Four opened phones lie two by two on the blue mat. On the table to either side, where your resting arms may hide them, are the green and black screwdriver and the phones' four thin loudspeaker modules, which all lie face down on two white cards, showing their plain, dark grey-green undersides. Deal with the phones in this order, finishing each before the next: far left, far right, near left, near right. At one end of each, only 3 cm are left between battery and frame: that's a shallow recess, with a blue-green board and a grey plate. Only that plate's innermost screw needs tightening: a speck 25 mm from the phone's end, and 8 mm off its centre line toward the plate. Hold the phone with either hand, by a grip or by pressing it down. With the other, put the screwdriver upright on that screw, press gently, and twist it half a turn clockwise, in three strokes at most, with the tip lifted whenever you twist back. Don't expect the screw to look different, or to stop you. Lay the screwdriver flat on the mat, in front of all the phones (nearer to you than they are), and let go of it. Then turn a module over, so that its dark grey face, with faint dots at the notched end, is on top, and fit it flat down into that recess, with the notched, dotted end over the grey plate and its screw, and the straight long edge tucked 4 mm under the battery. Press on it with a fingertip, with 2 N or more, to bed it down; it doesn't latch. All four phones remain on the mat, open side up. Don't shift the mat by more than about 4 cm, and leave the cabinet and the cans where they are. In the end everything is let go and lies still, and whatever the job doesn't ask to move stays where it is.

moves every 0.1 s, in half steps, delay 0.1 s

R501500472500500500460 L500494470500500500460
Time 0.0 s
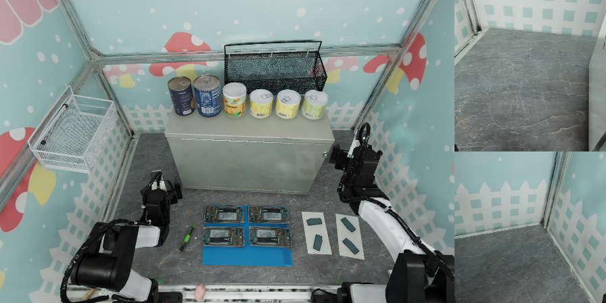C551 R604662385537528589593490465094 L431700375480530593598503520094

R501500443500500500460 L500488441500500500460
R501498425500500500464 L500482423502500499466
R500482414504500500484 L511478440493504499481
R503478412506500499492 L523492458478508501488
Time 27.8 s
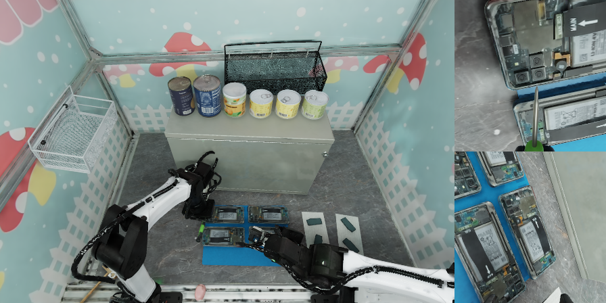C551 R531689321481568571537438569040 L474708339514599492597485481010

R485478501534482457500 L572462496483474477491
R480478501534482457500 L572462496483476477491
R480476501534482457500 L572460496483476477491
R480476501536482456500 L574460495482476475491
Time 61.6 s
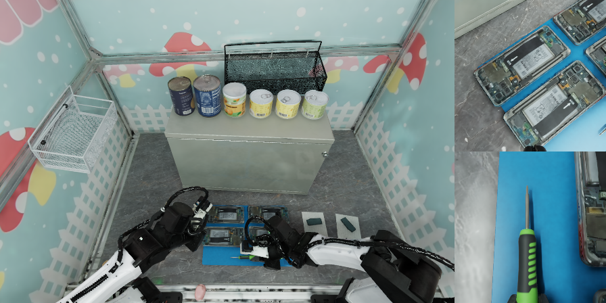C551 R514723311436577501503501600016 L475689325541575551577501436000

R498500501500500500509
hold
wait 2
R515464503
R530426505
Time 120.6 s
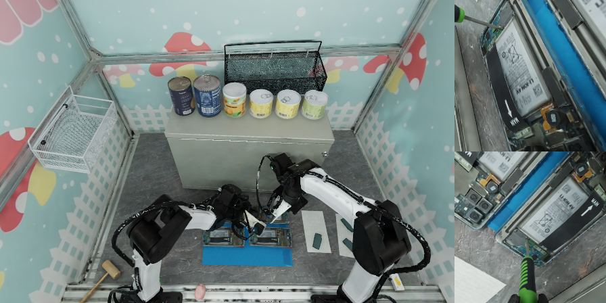C551 R547704348501600505442496582013 L521722352572563527459571443000

R502514495495636503490
R502514495495640503490
R501514493496642505490
R501514493496642505490
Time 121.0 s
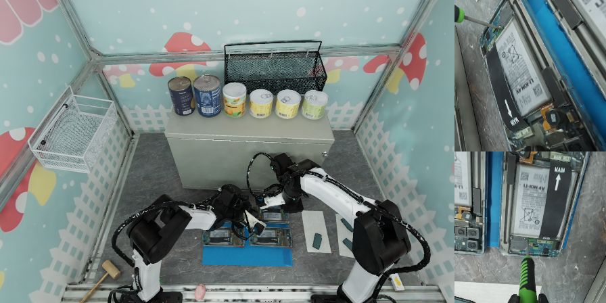C551 R547704348501600505500495600013 L521722352572563527459571443000

R501514493496644505490
R501514493496644505490
R501514493495606503490
R501514493494568501490
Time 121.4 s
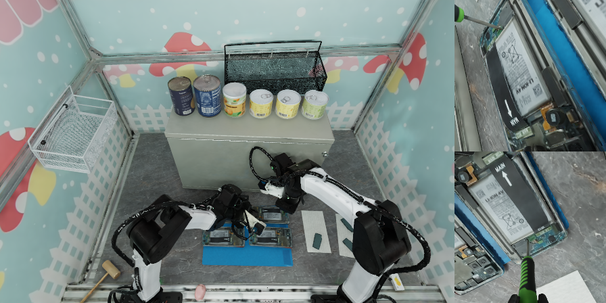C551 R547704349501600505561496579013 L521722352572563527459571443000

R501514493494536501490
R501514493495520498490
R500514491495512498490
R500514491495508498490
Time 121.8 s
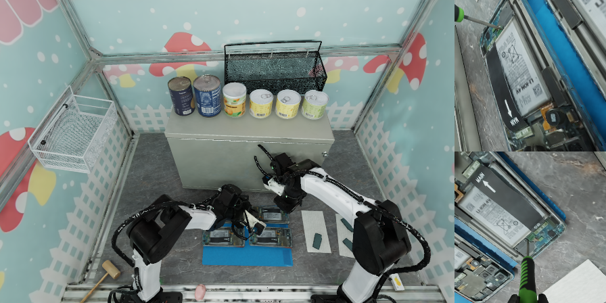C551 R547704349501600504575496566013 L521722352572563527459571443000

R501514493495506498490
R500516491495506498490
R493470486497504499490
R484426479501504502490
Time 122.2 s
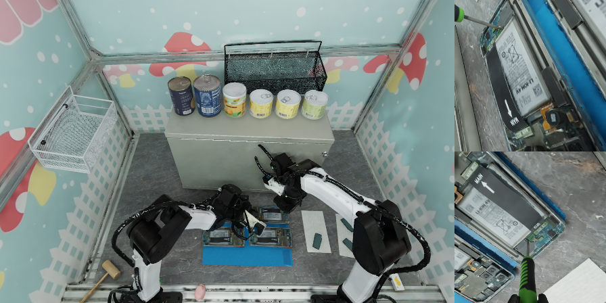C551 R547704349501600504576496565013 L521722352572563527459571443000

R487426480500466500490
R485436490503426501490
R492456493504394498490
R493464495504376498490
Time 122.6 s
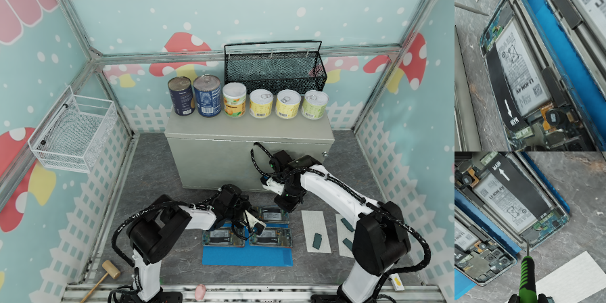C551 R547699347503600501564497577013 L521722352572563527459571443000

R489464501507366501490
R488464502507362501490
R488464504507360501490
R488464504507358501490
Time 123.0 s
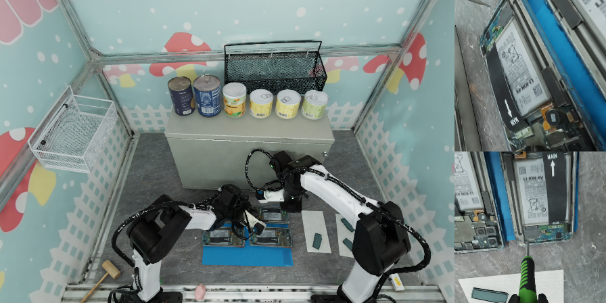C551 R547699346504600500508499600013 L521722352572563527459571443000

R488464504507358501490
R488464504507358501490
R488464504508396503490
R488464504509434504490
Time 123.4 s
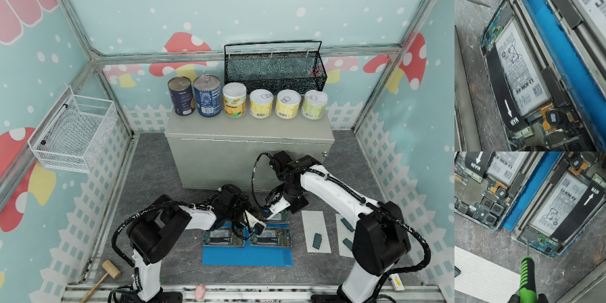C551 R547699345503600501446501584013 L521722352572563527459571443000

R488464504509464504490
R488464504509480504490
R488464504510490506490
R488464504510494506490
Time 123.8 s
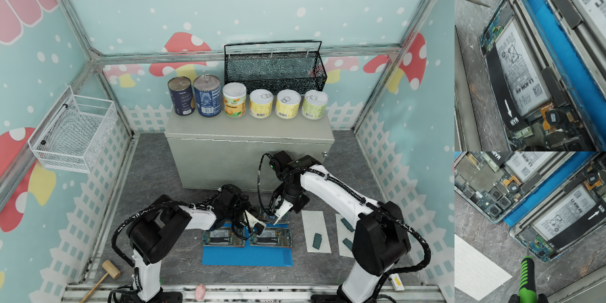C551 R547699346503600501431501572013 L521722352572563527459571443000

R490468503507496505490
R494478501
R498492496
R502502495
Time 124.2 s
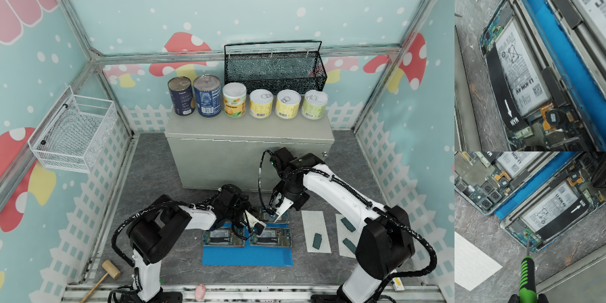C551 R546694347500600506429496570013 L521722352572563527459571443000

R500504496
R499504498
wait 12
R503512501
R504522503
R504522503
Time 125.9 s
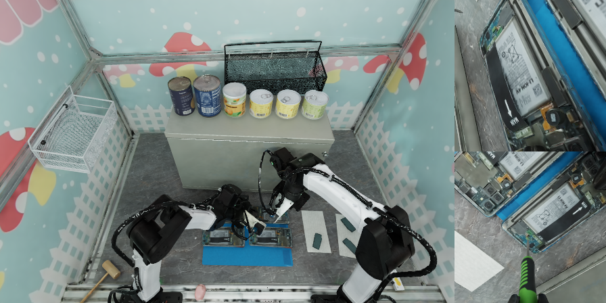C551 R546695346500600505429497570013 L521722352572563527459571443000

R504524507
R503524510
R505528509
R504528507
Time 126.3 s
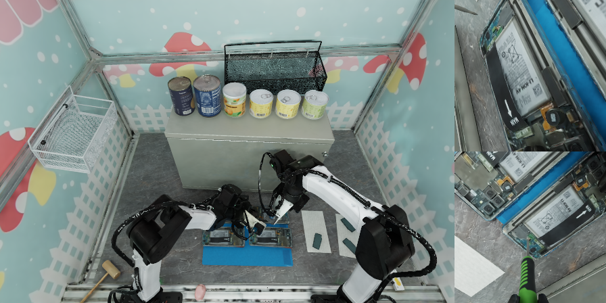C551 R546697346501600505429497570013 L521722352572563527459571443000

R503528510
R503528510
R503526510
R505520509
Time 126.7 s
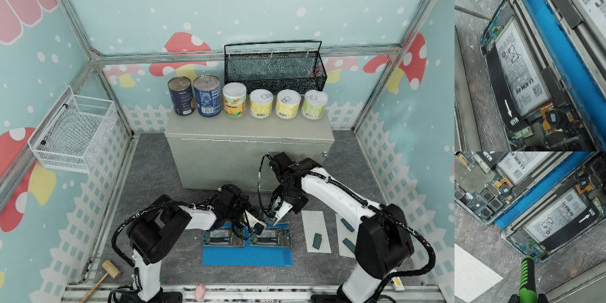C551 R546700346501600505429497570013 L521722352572563527459571443000

R505514509
R506510506
R505510504
R506510503
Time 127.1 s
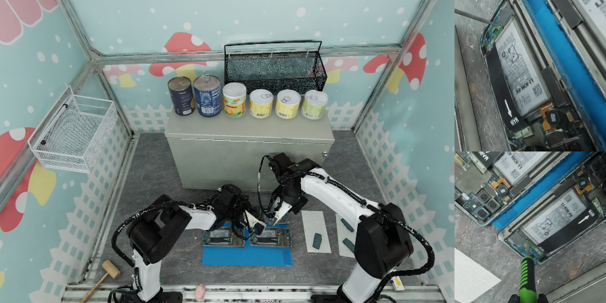C551 R546701346500600505429496570013 L521722352572563527459571443000

R506510503
R504508503
R501502502
hold
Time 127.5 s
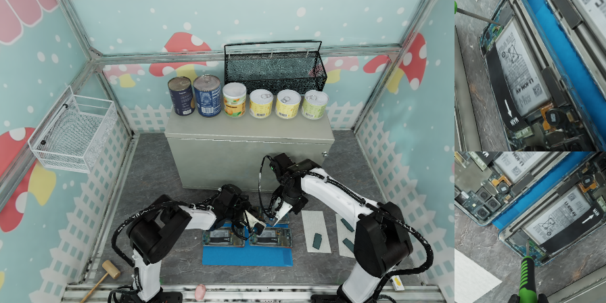C551 R546702347501600505429497570013 L521722352572563527459571443000

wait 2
R501502502
R502504504
R502506504
R502506504
R504508503
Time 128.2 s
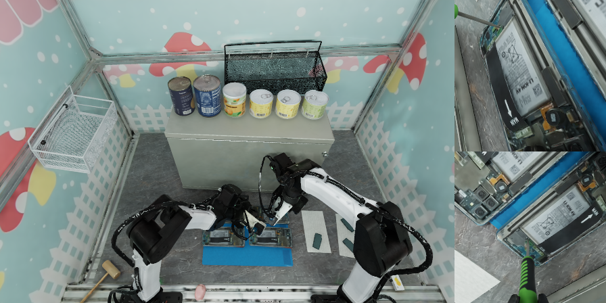C551 R546703347500600505429497570013 L521722352572563527459571443000

R503508501
R503506501
R501506502
R501504502
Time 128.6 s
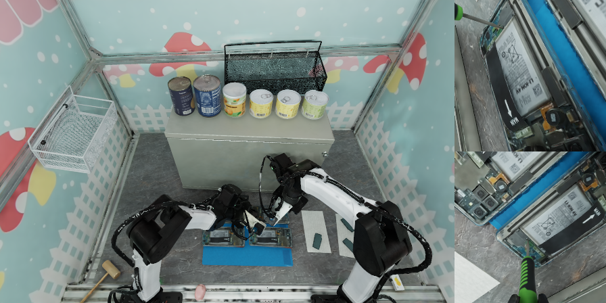C551 R546703347500600505429497570013 L521722352572563527459571443000

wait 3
R503508496497502499490
R502514495495502498490
R502516495495500498490
R502516495
R502514495
R502514495495540498490
R502514495496578500490
R502514495496610502490
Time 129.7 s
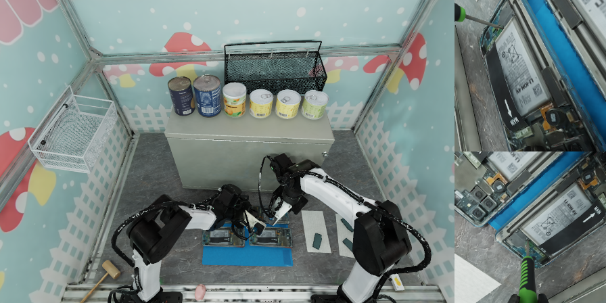C551 R547704348501600505434497575013 L521722352572563527459571443000

R502514495496626502490
R502516495495634503490
R502514495495640503490
R502514495495642503490
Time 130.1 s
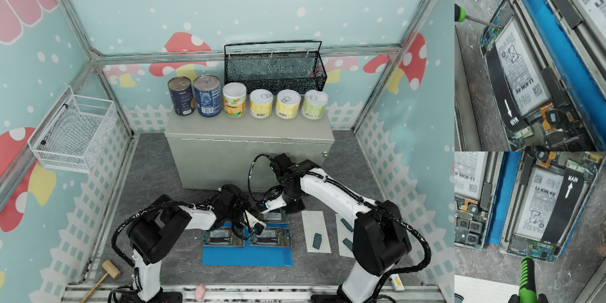C551 R546704348501600505484495599013 L521722352572563527459571443000

R502514495495644503490
R502516495495644503490
R502514495495644503490
R501514493496604500490
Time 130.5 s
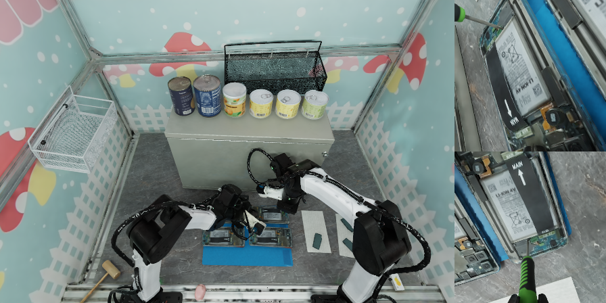C551 R547704348501600504549496587013 L521722352572564527459571443000

R501514493496566500490
R501516493495536498490
R501516493495520498490
R501516493495512498490
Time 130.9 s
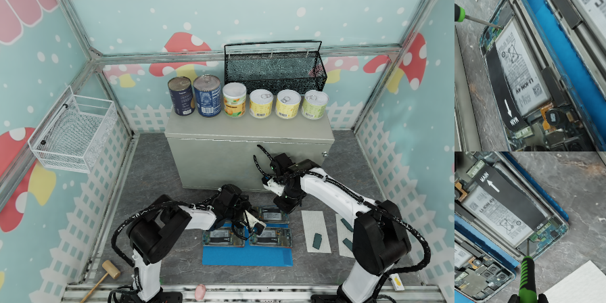C551 R547704348501600504574497567013 L521722352572564527459571443000

R501514493495508498490
R501514493495506498490
R501514493495504498490
R501514493495502498490
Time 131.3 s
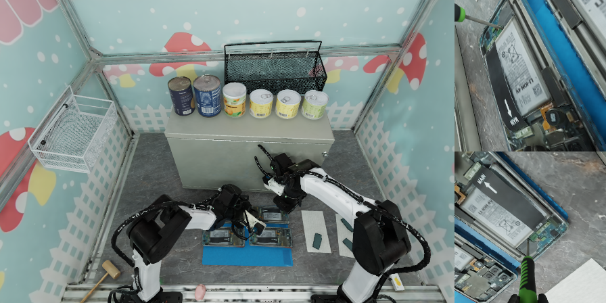C551 R547704348501600504577497564013 L521722352572564527459571443000

R500474491495502498509 L497468499500498500509
R498432488 L493434499
R492406481496498500500 L484416499495492496500
R484390479503494505500 L487400505498484488500
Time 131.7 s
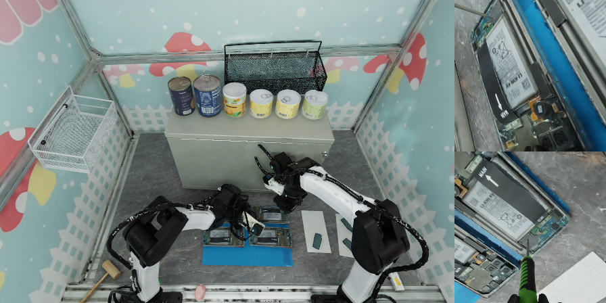C551 R547701348502600501577498564013 L518722349568569525456566439000

R476414458507482514500 L487400509499476478500
R466432439511472521500 L481410510498468474500
R453448428516464530500 L473426510495464473500
R446462429518460534500 L473428512494462472500
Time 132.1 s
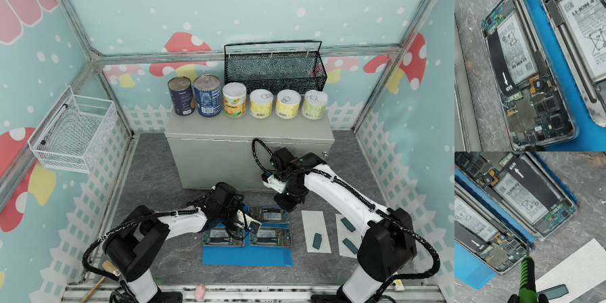C551 R544692342497600502573501569013 L512715346565571527464561429000

R439474435520458537500 L474422516498460470500
R433476442522458538500 L475420518499460469500
R429476447524458542500 L475420518499460469500
R425472449525458543500 L474422518498460470500
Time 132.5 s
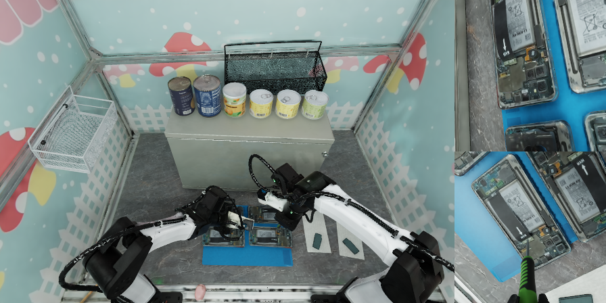C551 R538691328484599503558507581013 L503712343561571534482554418000

R423472453526458545500 L473424517498460470500
R418474455526458545500 L472426515498460470500
R410478466524458546500 L471428513498460470500
R403480474525460548500 L469430514498460470500
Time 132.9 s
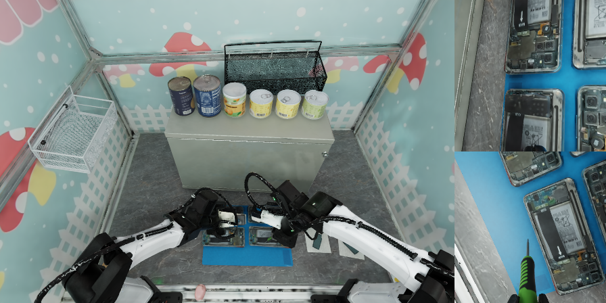C551 R530692318468595504539509592013 L495708341557572540503547412000

R395482485525460548500 L469430514498460470500
R391480487526458550500 L469432514498460471500
R392480492527458551500 L468432512497460472500
R395486494527458551500 L467434511497460472500
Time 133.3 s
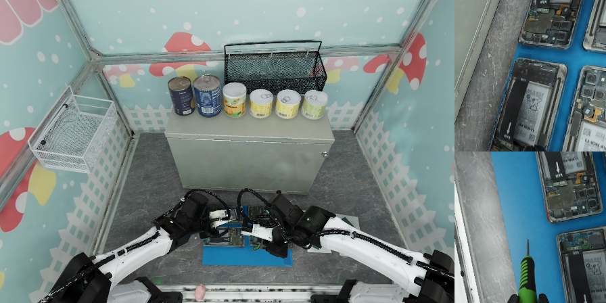C551 R519696312453588502520508598013 L487704338552572546524539411000

R415508497521470541500 L466436509497460472500
R429524503518480534500 L465440507496460475500
R447534507515488528500 L468442503496462475500
R459538513516492526500 L469442501496462475500
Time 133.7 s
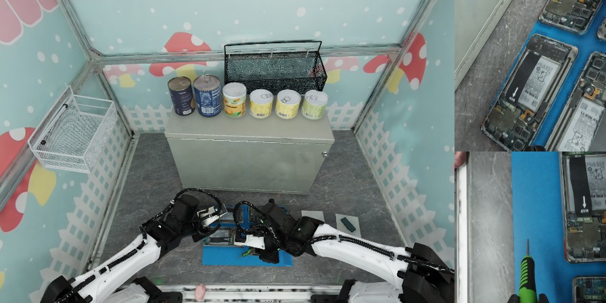C551 R512705310445583499507506600013 L479700336546574549544529415000

R470530516515494524500 L470438498496460475500
R483526518516494521500 L471438497498460474500
R491522516514496518500 L473436496498460474500
R499520516514496518500 L474432498498458474500
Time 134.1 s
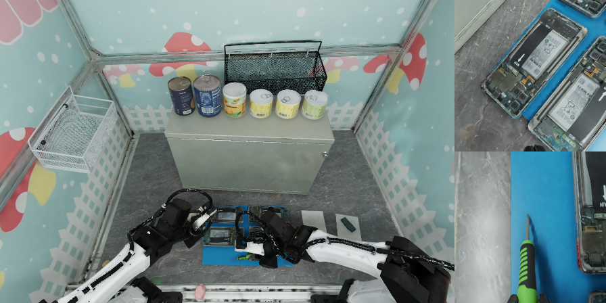C551 R512715309442581499505505600014 L472698331539577550562519424000

R491500516513496516500 L489436508504470478500
R487496518511496517500 L491432514508472477500
R483492518511496517500 L494434514508474477500
R485496515510496515500 L495430516510474477500
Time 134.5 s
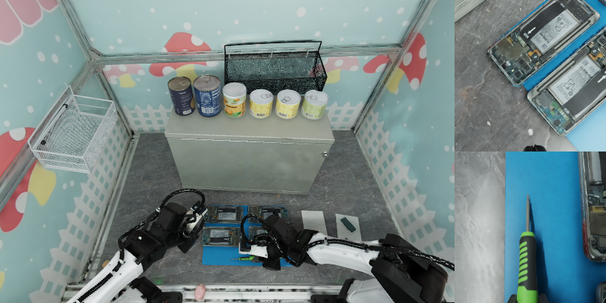C551 R515721309441581499505504600013 L466697326532581549574511434000

R487492514511496512500 L503430523516482478500
R487494514510498511500 L506434524517484480500
R487492514510498511500 L507436526517486480500
R487492514510498511500 L508432528517486480500
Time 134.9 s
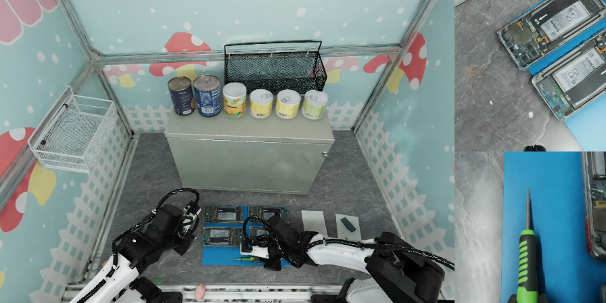C551 R515723309440580499504504600013 L463696323529583548581506441000

R487492514509498509500 L508432528518488479500
R487492514507498510500 L510432527518488479500
R489494513507498510500 L509434525518488479500
R490494512506498508500 L515436528519492481500
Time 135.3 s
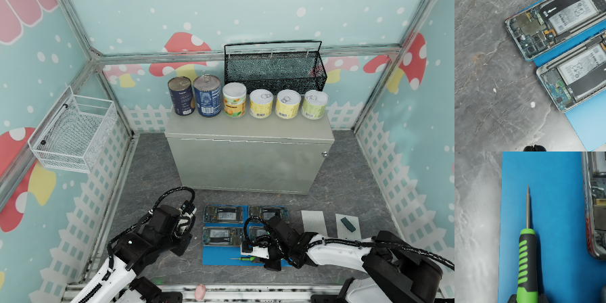C551 R515724310439579500504503600013 L460695322527584548585503447000

R492494511508498507500 L518438534522494482500
R491494509507498505500 L521440536523498483500
R491494509506498503500 L522440538525498482500
R493494508506500503500 L525440539526500484500
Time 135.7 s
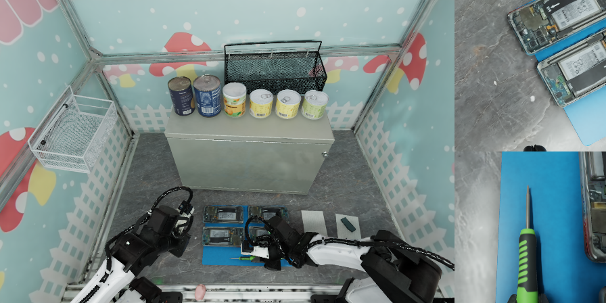C551 R515724310437578500503503600013 L459694321526585547586502449000

R493494508506500503500 L525438539527500483500
R493494508506500503500 L524444537526500484500
R493494508506500503500 L520456533522500486500
R495496507 L516470526515500490500
